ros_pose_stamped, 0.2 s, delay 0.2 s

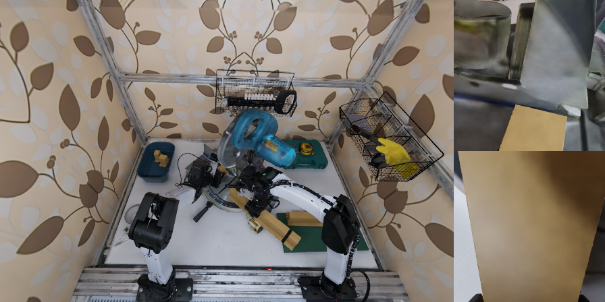R 268 -54 101, 0 0 -100, 74 -67 0, 64. L 451 103 107, 64 -58 -50, -57 -80 20, 26. Camera -92 96 909, 65 -2 -76, -1 -100 2
right_pose: {position: {x: 0.2677, y: -0.0536, z: 0.1014}, orientation: {x: 0.914, y: 0.406, z: -0.001, w: 0.000}}
right_gripper: {position: 0.0639}
left_pose: {position: {x: 0.4513, y: 0.1034, z: 0.1075}, orientation: {x: 0.838, y: -0.218, z: 0.443, w: 0.233}}
left_gripper: {position: 0.0262}

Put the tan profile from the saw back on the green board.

right_pose: {position: {x: 0.2667, y: -0.0541, z: 0.1065}, orientation: {x: 0.915, y: 0.403, z: -0.003, w: 0.003}}
right_gripper: {position: 0.0635}
left_pose: {position: {x: 0.4497, y: 0.1587, z: 0.1441}, orientation: {x: 0.833, y: -0.227, z: 0.445, w: 0.238}}
left_gripper: {position: 0.0057}
